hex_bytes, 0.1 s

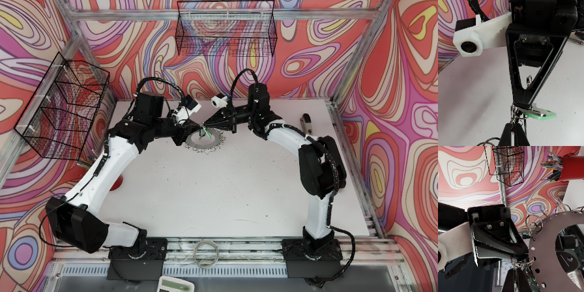R -48 629 518, -96 1 -29, 3 100 -5, 2. L -89 632 506, 71 55 45, 52 2 -85, 2. Camera 937, -2 83 56, 100 2 0

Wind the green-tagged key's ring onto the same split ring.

80A7CC7DD7F682280DFFF82E80B80F8798A67C8FFF
